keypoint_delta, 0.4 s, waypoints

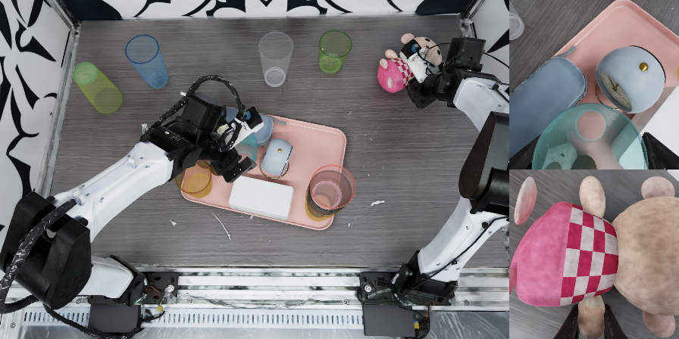R 383 824 492, -8 84 54, 82 -25 51, 20. L -57 771 300, 52 81 26, 49 -3 -87, 89. Camera 873, -3 95 31, 100 3 0

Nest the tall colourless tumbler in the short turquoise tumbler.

R485450471483503482462509485 L503432516511494512502489517
